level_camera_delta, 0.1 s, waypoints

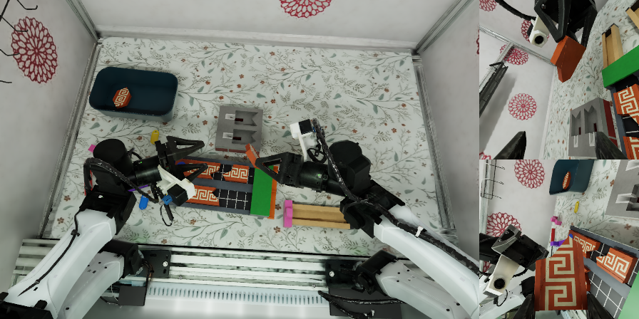R 69 598 200, -89 34 32, 40 90 17, 45. L -82 599 221, 92 15 35, 5 87 -50, 61. Camera 800, 2 94 34, 100 -2 0

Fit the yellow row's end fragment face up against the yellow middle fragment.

R495525485517481486484 L460540490473491515494
